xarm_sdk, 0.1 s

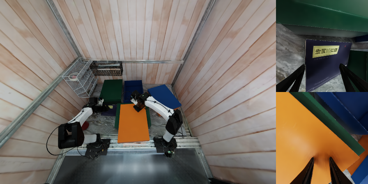R 260 -58 168, 18 16 -97, 69 -72 1, 40. L 310 302 76, 45 -18 -87, 5 -97 23, 84. Camera -118 -50 874, 64 -1 -77, -1 -100 0
right.set_servo_cartesian([260.2, -57.7, 167.7, 179.5, -13.6, 43.7])
right.set_gripper_position(371)
left.set_servo_cartesian([309.6, 302.4, 76.0, 165.1, -25.5, 9.4])
left.set_gripper_position(788)

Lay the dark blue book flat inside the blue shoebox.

right.set_servo_cartesian([248.8, -66.3, 140.7, 179.6, -6.6, 44.0])
right.set_gripper_position(370)
left.set_servo_cartesian([297.7, 276.3, 105.2, 162.7, -23.7, 7.9])
left.set_gripper_position(688)
